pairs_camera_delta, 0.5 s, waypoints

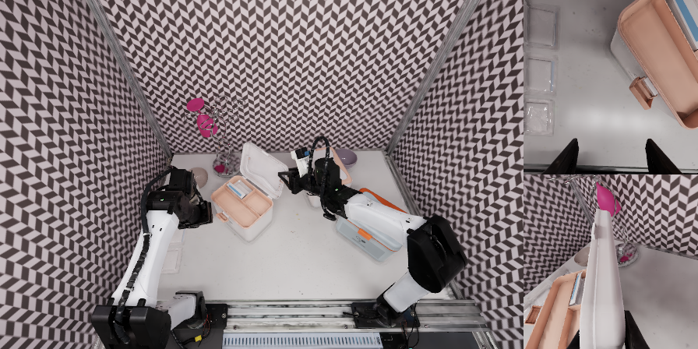R 78 -3 820, -72 -28 64, 70 -33 63, 24. L -200 146 758, 10 33 94, 98 -21 -3, 61. Camera 878, -3 -63 -78

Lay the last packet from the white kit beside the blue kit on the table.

R: position x=+0 y=+0 z=+0 rotation rx=+0.0 ry=+0.2 rz=-0.4 grip=-6 | L: position x=+76 y=-93 z=+71 rotation rx=-5.1 ry=-19.1 rz=-24.6 grip=+3
